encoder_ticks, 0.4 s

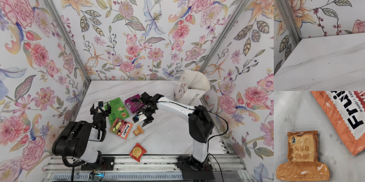R joints 43 114 89 -58 -29 -80, 237 30 90, -26 44 -86, 83 56 4, 59. L joints -5 92 11 76 -20 12, 360 334 132, 96 27 -7, 25 -94 -23, 94. Camera -61 59 799, 64 0 -77, 0 -100 0
2538,3345,3059,1391,1715,1135,59,1994,3091,2174,2915,1816,2184,94

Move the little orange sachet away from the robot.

2552,3357,3030,1385,1680,1108,60,1994,3091,2174,2915,1816,2184,94
